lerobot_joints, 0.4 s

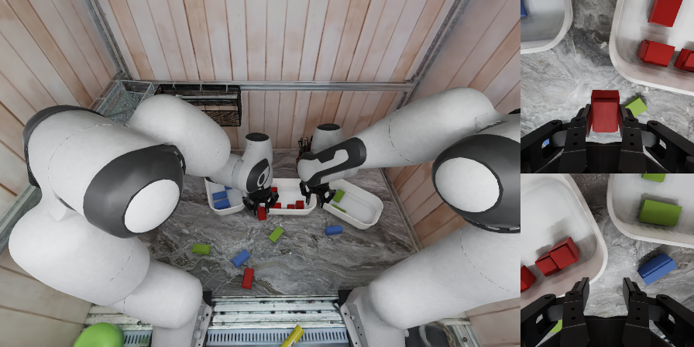R joints 21 -2 -1 -150 4 136 0, 353 -164 111, -21 -2 -98, -46 -88 12, 40. L joints -17 0 -19 -149 -13 141 -81, 317 46 112, -18 -4 -98, 19 -98 1, 29. Camera -125 58 879, 63 -1 -77, -1 -100 0
{"right_j1.pos": 21.4, "right_j2.pos": -1.9, "right_j3.pos": -1.1, "right_j4.pos": -150.0, "right_j5.pos": 4.0, "right_j6.pos": 136.3, "right_j7.pos": 0.1, "right_grip.pos": 47, "left_j1.pos": -17.3, "left_j2.pos": 0.4, "left_j3.pos": -19.2, "left_j4.pos": -148.5, "left_j5.pos": -13.0, "left_j6.pos": 141.1, "left_j7.pos": -81.5, "left_grip.pos": 34}

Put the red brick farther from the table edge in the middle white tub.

{"right_j1.pos": 16.8, "right_j2.pos": -11.3, "right_j3.pos": -0.1, "right_j4.pos": -161.8, "right_j5.pos": -3.6, "right_j6.pos": 139.9, "right_j7.pos": 38.7, "right_grip.pos": 47, "left_j1.pos": -19.2, "left_j2.pos": 15.5, "left_j3.pos": -18.2, "left_j4.pos": -128.6, "left_j5.pos": -6.7, "left_j6.pos": 137.8, "left_j7.pos": -100.9, "left_grip.pos": 0}
